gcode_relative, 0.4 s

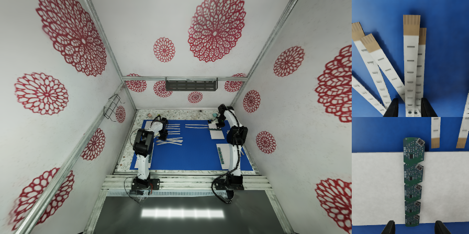R 480 -335 67, 1 -1 -100, 100 -4 1, 41. L 364 191 19, -2 -10 -99, 98 -19 0, 24. Camera -94 83 881, 65 0 -76, 0 -100 0

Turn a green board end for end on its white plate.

T1 G91 G1 X-0.1 Y6.7 Z-12.8 A-0.1 B-0.1 C-0.1 S41.5
T2 G91 G1 X0.0 Y0.0 Z0.0 A0.0 B0.0 C0.0 S23.4
